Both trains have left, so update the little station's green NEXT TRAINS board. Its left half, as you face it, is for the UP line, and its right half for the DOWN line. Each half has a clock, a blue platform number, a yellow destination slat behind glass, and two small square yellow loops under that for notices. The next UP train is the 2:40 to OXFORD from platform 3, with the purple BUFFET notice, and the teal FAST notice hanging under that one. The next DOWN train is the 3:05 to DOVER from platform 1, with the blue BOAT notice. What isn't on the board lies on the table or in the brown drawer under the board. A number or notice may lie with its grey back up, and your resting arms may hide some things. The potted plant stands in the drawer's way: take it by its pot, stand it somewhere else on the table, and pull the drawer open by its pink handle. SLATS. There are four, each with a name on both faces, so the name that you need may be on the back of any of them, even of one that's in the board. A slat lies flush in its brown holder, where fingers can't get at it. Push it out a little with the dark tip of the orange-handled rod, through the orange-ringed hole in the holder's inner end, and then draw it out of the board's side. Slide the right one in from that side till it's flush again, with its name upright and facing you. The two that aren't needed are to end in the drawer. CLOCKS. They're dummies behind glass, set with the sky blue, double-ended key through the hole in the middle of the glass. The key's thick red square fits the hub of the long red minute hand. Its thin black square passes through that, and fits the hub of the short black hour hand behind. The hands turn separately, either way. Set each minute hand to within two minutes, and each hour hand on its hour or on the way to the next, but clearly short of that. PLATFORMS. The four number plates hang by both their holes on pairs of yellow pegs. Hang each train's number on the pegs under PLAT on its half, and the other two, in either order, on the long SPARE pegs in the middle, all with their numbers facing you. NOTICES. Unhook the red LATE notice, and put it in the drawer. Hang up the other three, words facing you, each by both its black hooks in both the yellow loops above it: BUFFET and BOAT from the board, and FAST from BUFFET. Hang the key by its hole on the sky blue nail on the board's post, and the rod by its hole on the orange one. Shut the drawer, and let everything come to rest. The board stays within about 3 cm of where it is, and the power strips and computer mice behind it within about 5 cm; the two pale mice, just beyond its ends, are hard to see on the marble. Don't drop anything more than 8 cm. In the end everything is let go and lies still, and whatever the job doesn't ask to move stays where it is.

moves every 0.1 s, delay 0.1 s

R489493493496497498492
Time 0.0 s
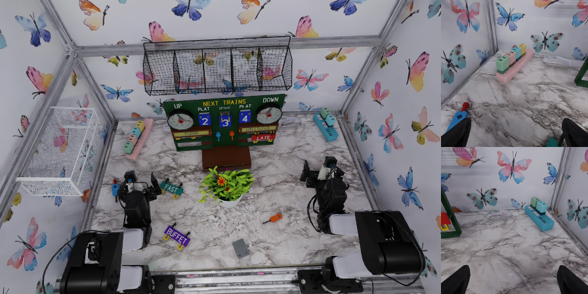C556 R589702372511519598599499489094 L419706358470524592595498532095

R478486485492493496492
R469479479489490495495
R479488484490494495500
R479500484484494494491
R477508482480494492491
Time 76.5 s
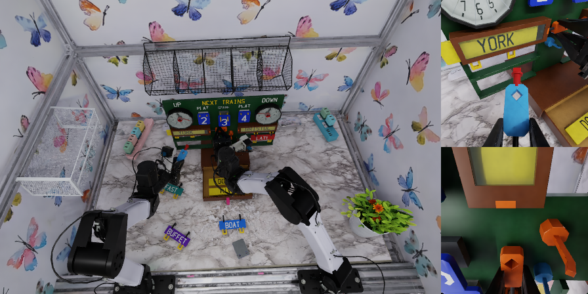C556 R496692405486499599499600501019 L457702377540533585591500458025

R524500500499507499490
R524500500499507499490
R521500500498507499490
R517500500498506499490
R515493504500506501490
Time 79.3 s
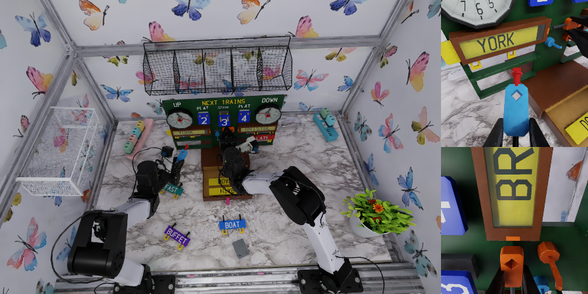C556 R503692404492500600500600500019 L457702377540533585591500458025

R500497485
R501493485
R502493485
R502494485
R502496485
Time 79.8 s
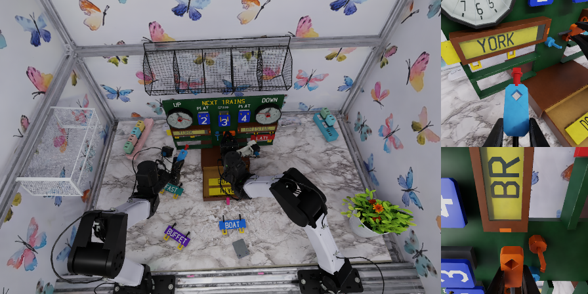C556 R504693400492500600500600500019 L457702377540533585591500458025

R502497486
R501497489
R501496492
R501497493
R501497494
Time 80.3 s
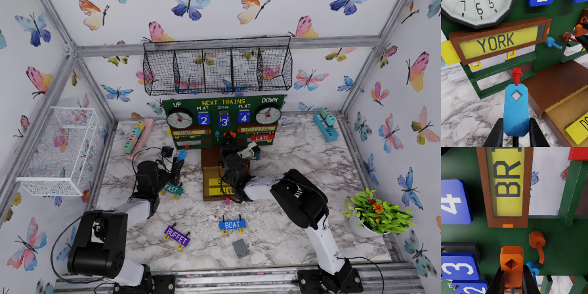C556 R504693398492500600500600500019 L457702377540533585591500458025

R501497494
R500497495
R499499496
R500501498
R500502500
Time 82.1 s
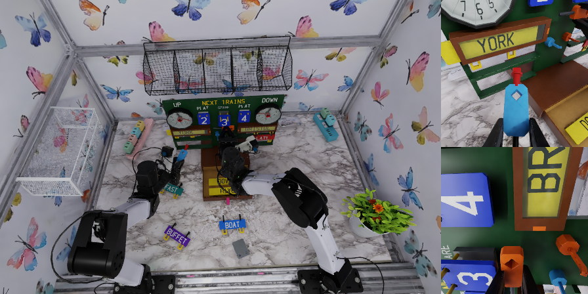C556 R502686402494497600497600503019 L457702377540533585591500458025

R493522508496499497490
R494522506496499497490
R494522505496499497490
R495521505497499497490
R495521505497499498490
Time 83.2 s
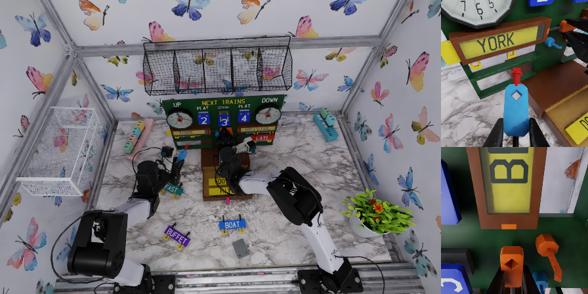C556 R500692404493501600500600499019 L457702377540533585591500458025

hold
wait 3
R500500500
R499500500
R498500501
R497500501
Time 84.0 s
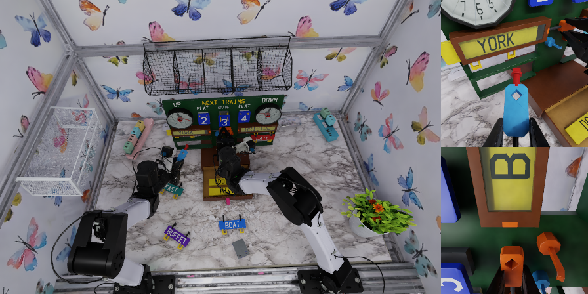C556 R500692404493501600499600499019 L457702377540533585591500458025

R498501500
R498502500
R499503499
R499503499
R499503499
R499502499
R499502499
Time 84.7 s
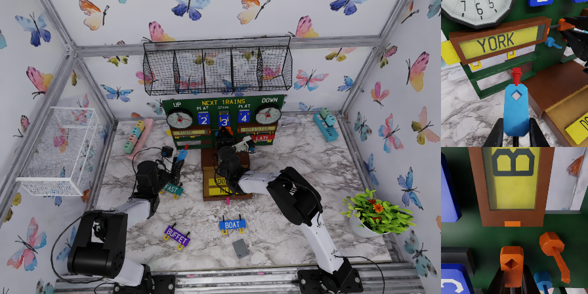C556 R499692405493500600499600500019 L457702377540533585591500458025

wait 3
R498499500
R496499500
R496500500
R497500499
R498500500
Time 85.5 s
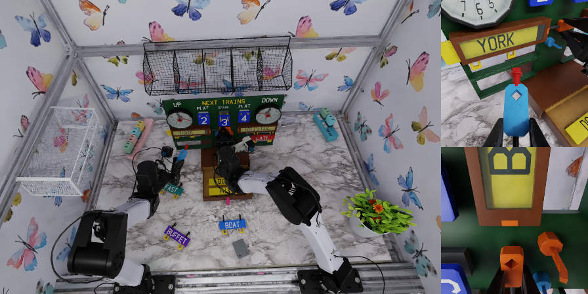C556 R499692405493500600499600500019 L457702377540533585591500458025

R498500500
R498500500
R498500500
R498500500
R498500500
R498500500
R498500500
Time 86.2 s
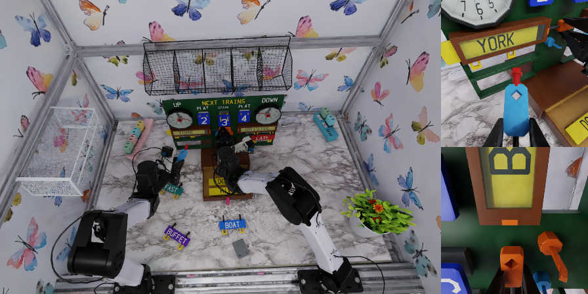C556 R499692405494501600499600499019 L457702377540533585591500458025

R498500500
R498500500
R498500500
R501500500
R504500500
R507500501
R509500500
R510500499
R511500499
R511499498
R510497497
R509495497
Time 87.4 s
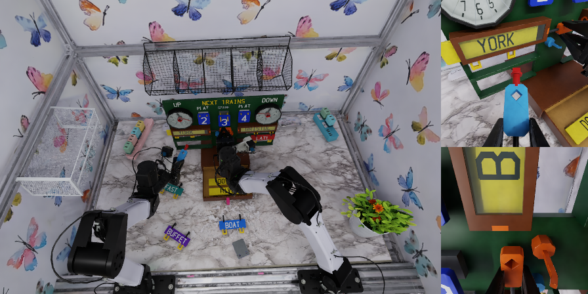C556 R500694405492502600500600498019 L457702377540533585591500458025

R510493497
R510493497
R510493497
R509490498502503501490
R507486499502502502490
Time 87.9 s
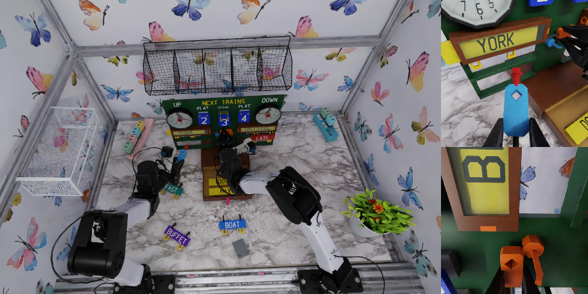C556 R500696405491503600501600497019 L457702377540533585591500458025

R505487500502502502490
R504488500502502502490
R502493500
R501498500
hold
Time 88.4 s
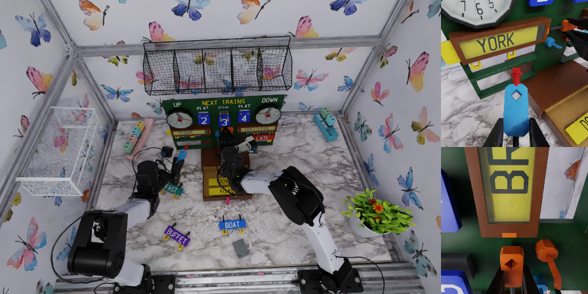C556 R502692405493501600500600499019 L457702377540533585591500458025

hold
R499501494
R499501489
R500501485
R499499487
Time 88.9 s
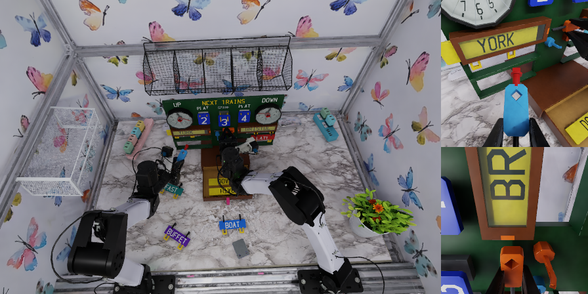C556 R503693404494501600500600499019 L457702377540533585591500458025

R497497488
R497497489
R498500488
R498501488
R498500488
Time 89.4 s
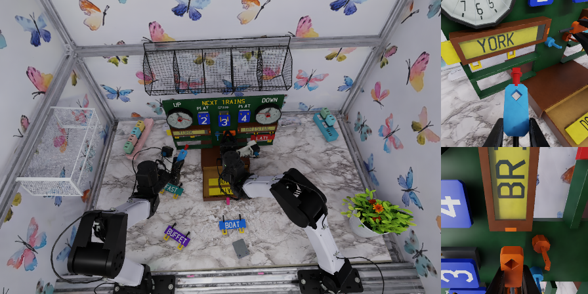C556 R504692400494501600499600499019 L457702377540533585591500458025

R498500490
R498499493
R497500496
R497501497
R497501497
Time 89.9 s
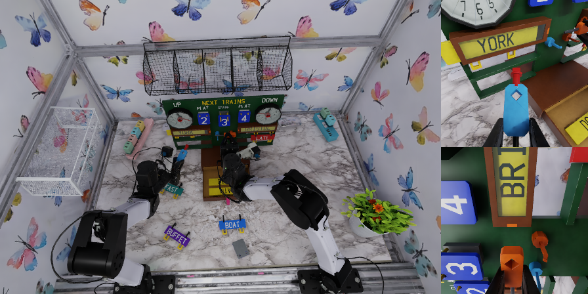C556 R504692398494501600499600499019 L457702377540533585591500458025

R497501497
R497501497
R498501498
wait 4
R499500508
R498500514
R498499515
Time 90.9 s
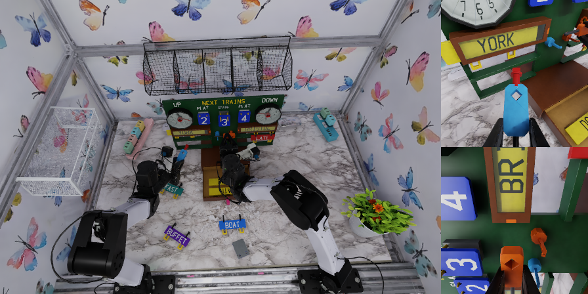C556 R503692397494500600499600499019 L457702377540533585591500458025

R497502517
R497511517498500497490
R496516517497499497490
R494521517496499496490
R495525513495499495490
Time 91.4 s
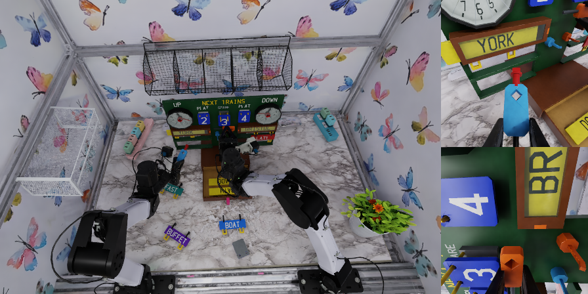C556 R503685401495496600495600504019 L457702377540533585591500458025

R495526512495499495490
R494525511496498495490
R493524510496498496490
R493523509496498496490
R493523507496499496490
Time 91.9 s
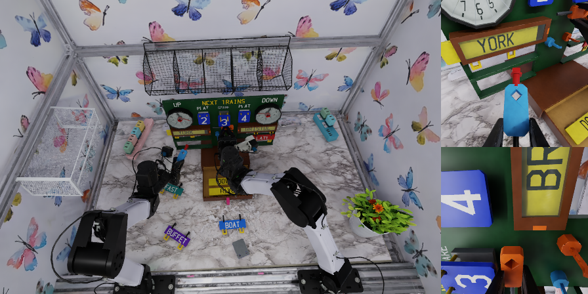C556 R502686403494497600496600503019 L457702377540533585591500458025

R493522507496499496490
R494523507496499496490
R495523507496499496490
R496523506496499496490
R495523506496499496490
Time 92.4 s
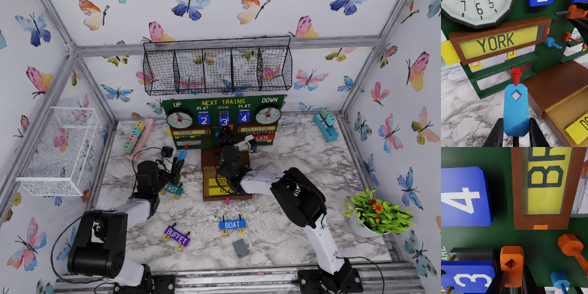C556 R501686403494497600496600503019 L457702377540533585591500458025

R495523506496499496490
R496521505497499496490
R498514503498499497490
R500504502
R501497501
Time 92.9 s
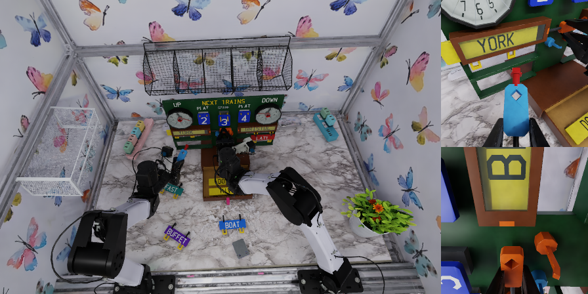C556 R500693404493501600500600499019 L457702377540533585591500458025

R501496501
R501496501
R501497501
R501498500
hold
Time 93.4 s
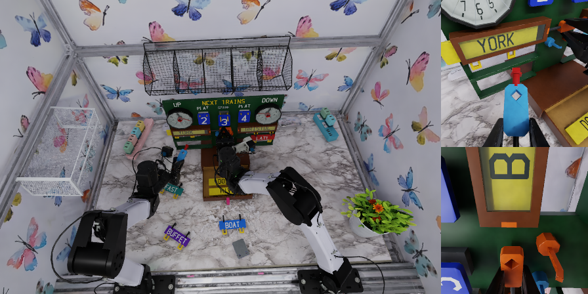C556 R500692405493501600500600499019 L457702377540533585591500458025

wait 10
R499500500
hold
R498500500
R497500500
R497500500
R497500500
R498500501
R498500501
R498500501
R498501501
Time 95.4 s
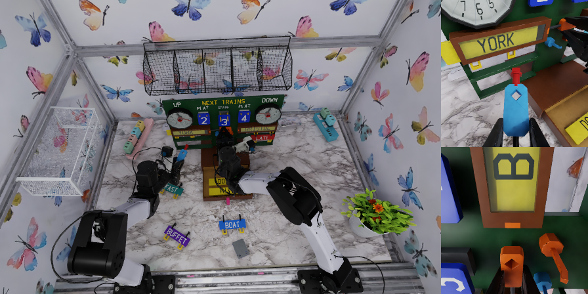C556 R500691405493500600499600500019 L457702377540533585591500458025

R499503501
R499505500
R500506500
R500505500
R500503500
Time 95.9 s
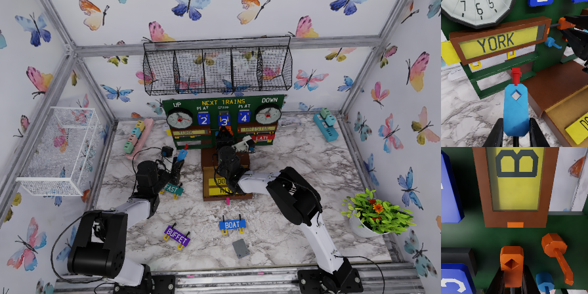C556 R499691405493500600499600500019 L457702377540533585591500458025

hold
R498501500
R496500500
R496500500
R497499499
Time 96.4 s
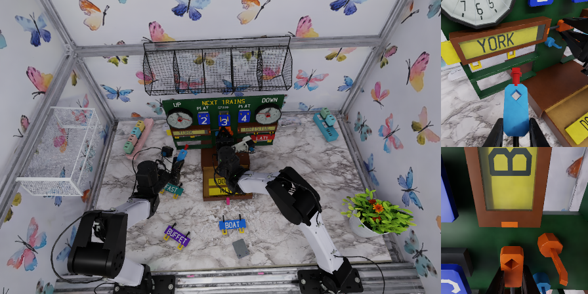C556 R499692405494500600500600500019 L457702377540533585591500458026

R497499499
R497499499
R497499499
R497499499
R497499499
R497499499
R497499500
R497499500
R498499500
R497499500
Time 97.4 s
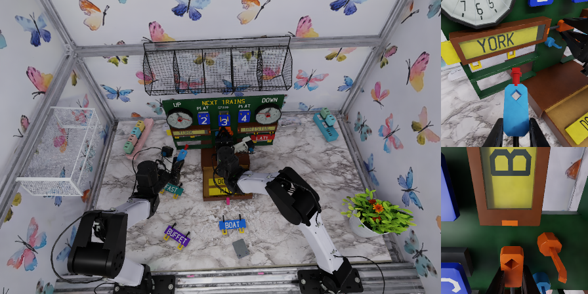C556 R499692405495500600500600500019 L457702377540533585591500458026

R498499500
R501499500
R504499500
R506499500
R509499500
R512500500
R511500499
R511499498
R510496498
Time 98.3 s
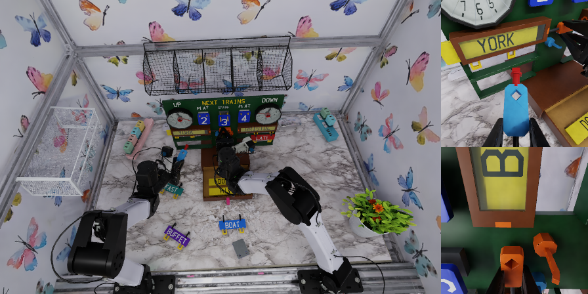C556 R499694405493501600500600499019 L457702377540533585591500458026

R510493499
R510492499
R510492499
R510490499
R509487500502502502490
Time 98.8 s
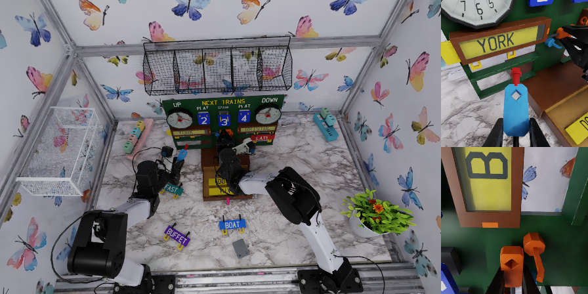C556 R500696404492502600502600498019 L457702377540533585591500458026

R507486501502502503490
R504490500502502502490
R502497500
hold
R500502500
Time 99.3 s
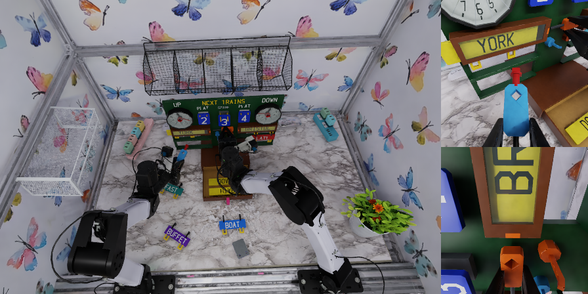C556 R502692405492500600500600500019 L457702377540533585591500458026

R500503500
R500503500
R499503500
R499502500
R499503500
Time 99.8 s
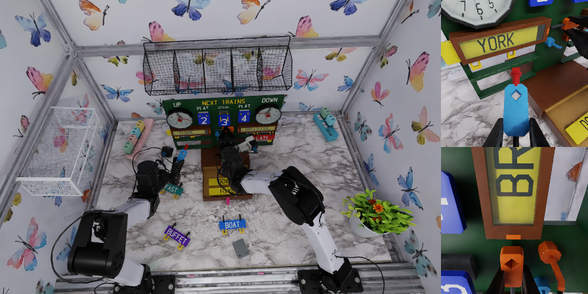C556 R502692405493500600500600500019 L457702377540533585591500458026

R500502501
R499502501
R499502500
R499502494
R500502489
R500502485
R499500486
R499493487
R501488489
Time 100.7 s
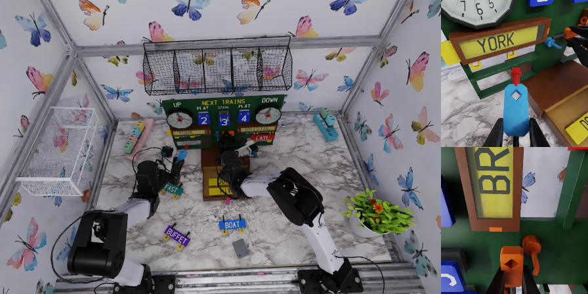C556 R502696402494502600502600498019 L457702377540533585591500458026

R503487488
R502487488
R502488487
R501489489
R501490492
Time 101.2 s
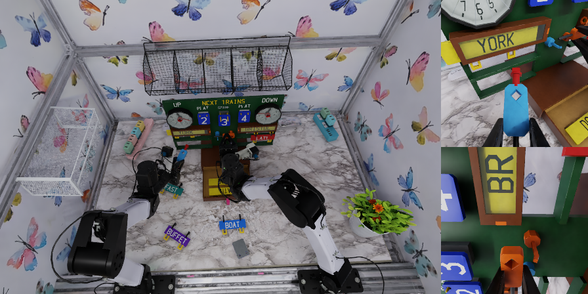C556 R503695399494502600501600499019 L457702377540533585591500458026

R501490495
R501491496
R501491496
R500492497
R499494498
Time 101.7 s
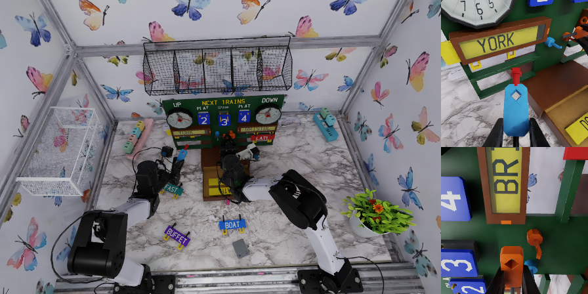C556 R503693397494501600500600499019 L457702377540533585591500458026

R499498499
hold
R500502500
R500502500
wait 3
R500502489
R500502480
R500500477500499500490
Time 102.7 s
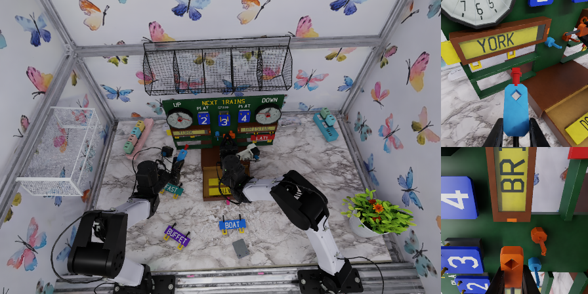C556 R503693395494501600500600499019 L457702377540533585591500458026

R500494486502500479490
R502492496503501457490
R503493501504502439490
R502496501504502429490
R502497502504502424490
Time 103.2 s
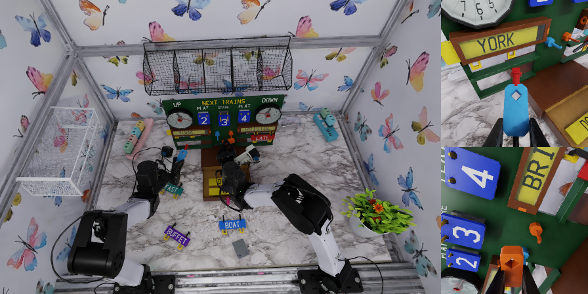C556 R503693390493501600538592501019 L457702377540533585591500458026

R503497502504502421490
R502497502504501420490
R502497502504501419490
R502497502504501419490
R502497501504501419490
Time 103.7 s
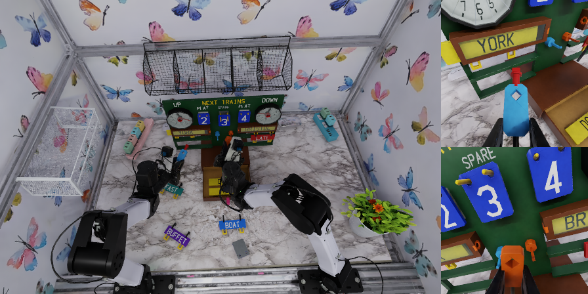C556 R502693390493501600597522506019 L457702377540533585591500458026

R501497501504501419490
R501497501504501419490
R501496502504501420490
R502496502504501420490
R502496502504501420490
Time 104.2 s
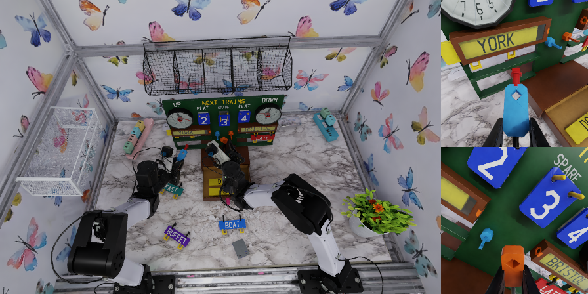C556 R502694390493501600572431505019 L457702377540533585591500458026

R501496502504501420490
R498496507503501443490
R495496511502501465490
R493496514501502483490
R491498515501501492490
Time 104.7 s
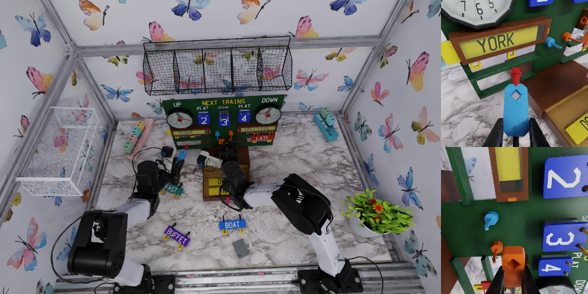C556 R502692391493500600506400500019 L457702377540533585591500458026

R493506514499501495490
R494516514498501496490
R494520514497502496490
R495519515497502497490
R497516513497502498490
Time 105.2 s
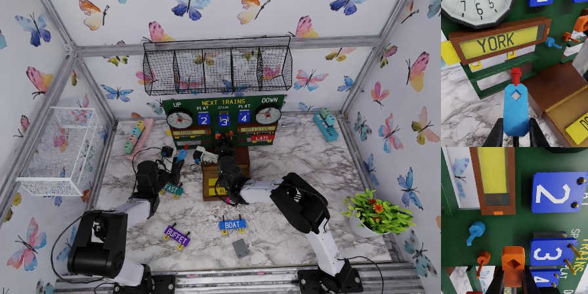C556 R499689394494498600502400498019 L457702377540533585591500458026

R499514510498501498490
R500515509
R500516508
R500516508
R500515507
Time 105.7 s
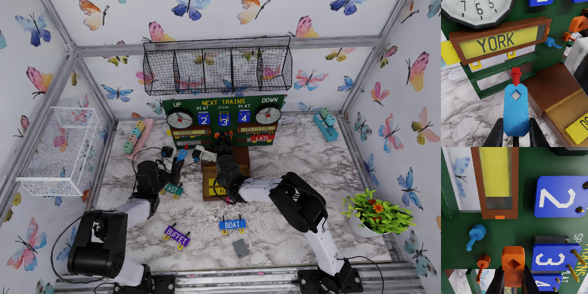C556 R498690395494498600501400498019 L457702377540533585591500458026

R500512506
R500507504
R499501502
R499498500
hold
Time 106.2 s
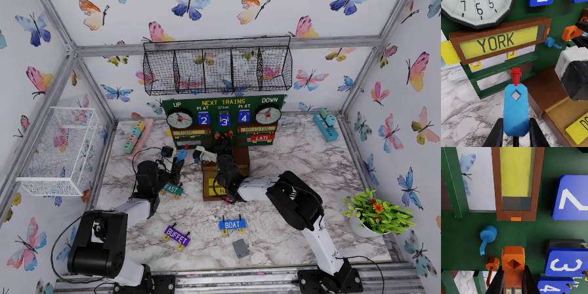C556 R498693397495500600499400500019 L457702377540533585591500458026

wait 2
R499499507
R499499513
R499499516
R500502515
R500505512
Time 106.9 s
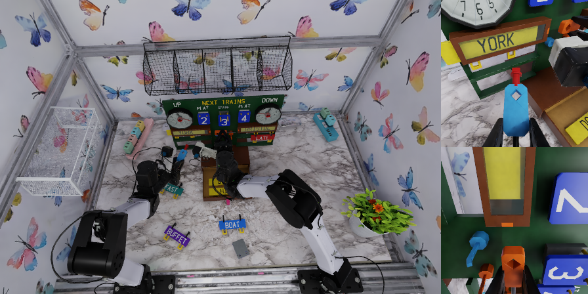C556 R498692401496498600501400498019 L457702377540533585591500458026

R499505510
R499505510
R498504507
R500503504
R501503502
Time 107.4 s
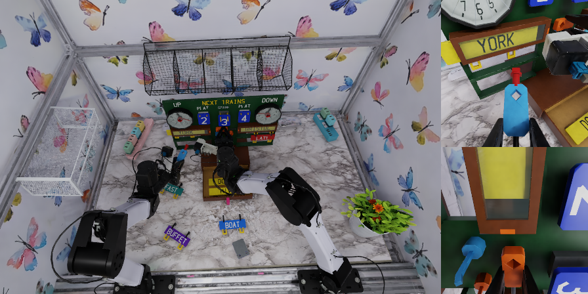C556 R499692404497499600501400499019 L457702377540533585591500458026

R502503501
R502504500
R502503500
R502504499
R502504498
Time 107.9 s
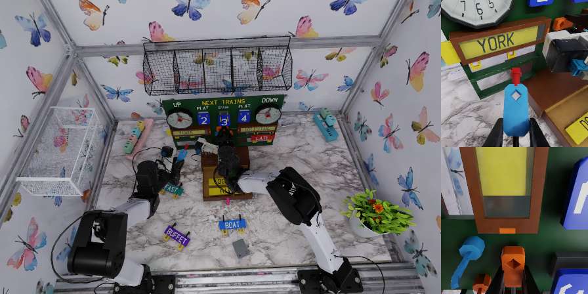C556 R500692405496499600501400499019 L457702377540533585591500458026

R502504498
R501504498
R501503498
R501502498
R501502498
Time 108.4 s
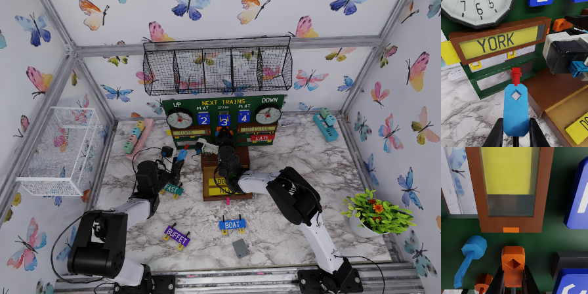C556 R500693405496500600500400500019 L457702377540533585591500458026

hold
R500496500
R500495500
R500495500
R501495500
R501495500
R501495500
R500495500
R500495499
R500495499
R500495499
R500496499
R500496499
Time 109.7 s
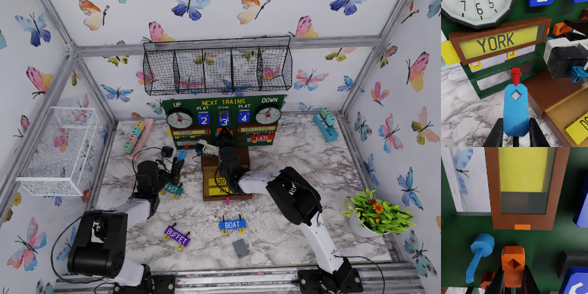C556 R500694405495500600499400500019 L457702377540533585591500458026

R500497500
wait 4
R500500500
R501500500
R502499500
R502499500
R503499500
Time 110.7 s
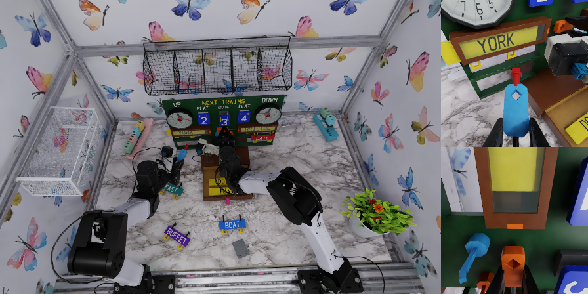C556 R500693405495500600500400500019 L457702377540533585591500458026

R503499500
R503500500
R503500501
R502500501
R502500501
